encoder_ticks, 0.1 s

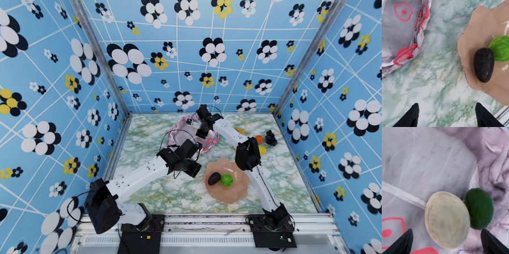R joints 32 147 138 -51 5 -42, 527 6 71, 46 17 -87, 86 -34 38, 81. L joints -46 77 62 -47 0 -10, 223 67 159, 31 -34 -89, -61 -78 9, 68. Camera -123 72 888, 64 0 -77, 0 -100 -1
2416,3725,3618,1463,2106,1570,81,1519,2924,2749,1518,2049,1936,68

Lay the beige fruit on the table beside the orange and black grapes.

2407,3740,3598,1495,2110,1554,82,1537,2914,2733,1542,2040,1955,68
